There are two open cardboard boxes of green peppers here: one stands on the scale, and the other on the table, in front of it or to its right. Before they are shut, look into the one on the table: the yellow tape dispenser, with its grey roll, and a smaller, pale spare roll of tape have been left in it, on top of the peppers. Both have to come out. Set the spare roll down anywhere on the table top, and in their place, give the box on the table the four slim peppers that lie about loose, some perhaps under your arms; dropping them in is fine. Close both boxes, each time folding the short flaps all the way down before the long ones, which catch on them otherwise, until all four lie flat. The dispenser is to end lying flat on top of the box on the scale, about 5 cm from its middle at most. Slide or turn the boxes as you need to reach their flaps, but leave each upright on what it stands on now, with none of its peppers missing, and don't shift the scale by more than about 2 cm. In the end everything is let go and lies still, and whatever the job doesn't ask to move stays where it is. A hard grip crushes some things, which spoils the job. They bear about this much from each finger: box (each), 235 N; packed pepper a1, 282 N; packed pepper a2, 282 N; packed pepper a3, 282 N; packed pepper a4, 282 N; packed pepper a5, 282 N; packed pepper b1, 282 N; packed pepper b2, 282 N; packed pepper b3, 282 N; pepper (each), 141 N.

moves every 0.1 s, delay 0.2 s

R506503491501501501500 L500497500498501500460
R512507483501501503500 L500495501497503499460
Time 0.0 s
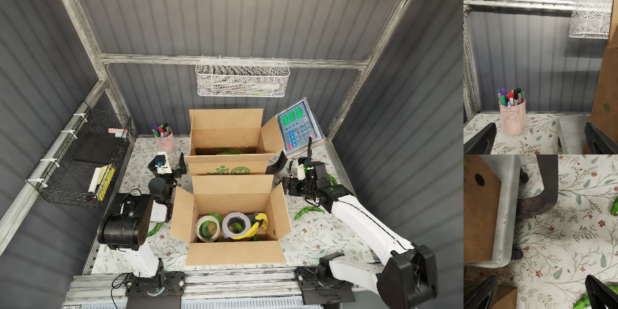C551 R560683363475576560597524510094 L439667388498484599600493501093

R515503477502501503460 L501489501495505498460
R513494479503500504460 L501482500495507498460
R507478480504498503460 L502477501493508497460
R506471477502498502460 L504477502491510496474
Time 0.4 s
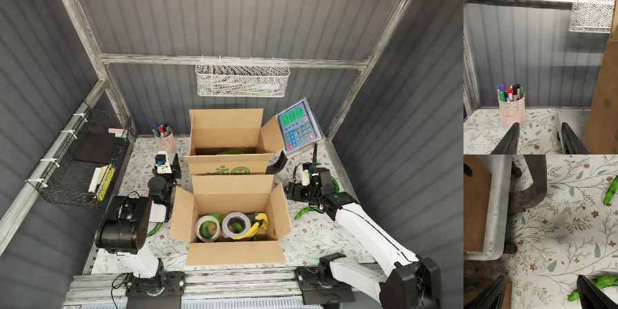C551 R565685358476575562597525507065 L439668388500489599600493500035

R503478480500497501460 L505486502492508496491
R501469485500497500473 L506492501490508496500
R499464488499497500490 L507496501489508497500
R498456488500497500500 L506489501490508497500
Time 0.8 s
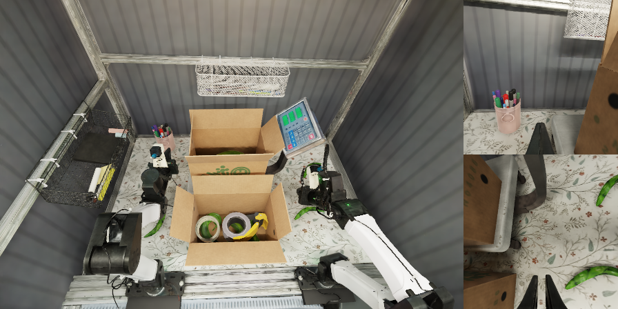C551 R567678352474572564596527508005 L439660388506494600599490494000

R496452490500496499500 L506481500492508496500
R495455491499496499500 L507480498492508496500
R494456492497495498500 L508483497491508496500
R496470493497496498500 L506487497493506497500
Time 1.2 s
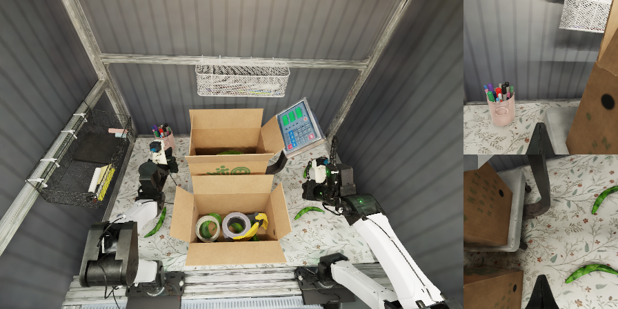C551 R567664351473571566596527509000 L441659389512504599599487489000

R495472496496496497500 L506486497493507497500
R493470497496496497500 L506485497493507496500
R491460501497496497500 L507479497493507496500
R494468500499497498500 L506478496495506497500
